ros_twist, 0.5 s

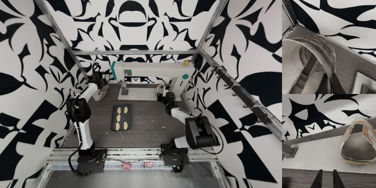R 425 -251 156, 89 21 -40, 3 -91 -40, 16. L 608 299 166, 73 16 -66, 36 -91 18, 6. Camera -71 -41 802, 62 -5 -78, -7 -100 1

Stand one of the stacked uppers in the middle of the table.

right_twist: {linear: {x: 0.000, y: 0.002, z: 0.000}, angular: {x: 0.00, y: 0.00, z: 0.00}}
right_gripper: {position: 0.016}
left_twist: {linear: {x: 0.000, y: 0.003, z: -0.001}, angular: {x: 0.00, y: 0.00, z: 0.00}}
left_gripper: {position: 0.000}
